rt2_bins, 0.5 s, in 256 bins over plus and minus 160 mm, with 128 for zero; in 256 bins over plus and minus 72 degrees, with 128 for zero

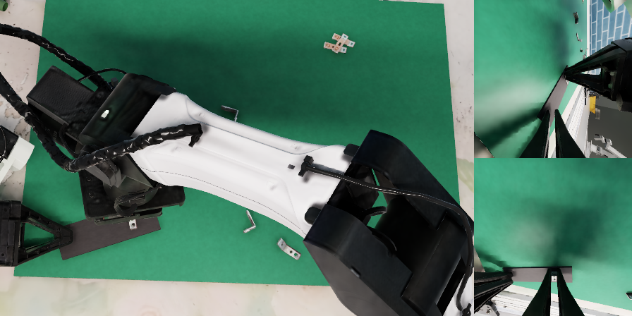R 228 50 23, -3 7 -100, 17 -98 -7, 7. L 194 131 19, 7 -85 -52, -18 -52 84, 7. Camera 1 -3 854, 32 -8 -94, -4 -100 7

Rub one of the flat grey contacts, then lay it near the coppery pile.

0 117 164 128 130 128 128 255 128 128 128 128 128 128 235
